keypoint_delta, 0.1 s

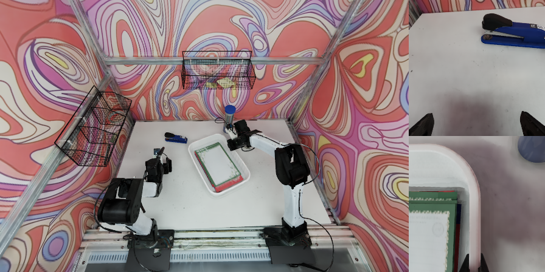R 150 822 600, -33 85 40, 88 13 46, 8. L -253 817 493, -14 46 88, 99 9 11, 87. Camera 882, 0 77 64, 100 0 0

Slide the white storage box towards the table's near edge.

R497495474518505506505503495 L517479491494516488508516491
